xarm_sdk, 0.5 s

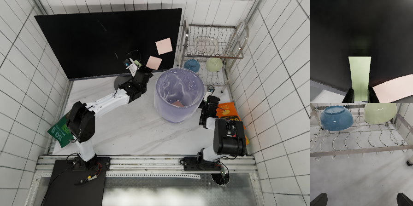R 388 -356 85, 90 -13 -43, -15 -99 -1, 93. L 472 31 252, 95 4 -30, 22 -77 60, 17. Camera -139 -42 955, 48 0 -88, 0 -100 0
right.set_servo_cartesian([388.4, -356.4, 85.1, -178.1, -64.8, -10.5])
right.set_gripper_position(850)
left.set_servo_cartesian([472.2, 30.6, 251.8, 116.2, -47.8, 72.1])
left.set_gripper_position(160)

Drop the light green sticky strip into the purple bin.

right.set_servo_cartesian([388.5, -356.4, 85.4, -178.0, -64.9, -10.6])
left.set_servo_cartesian([380.5, -61.4, 337.5, 134.9, -49.8, 36.5])
left.set_gripper_position(109)
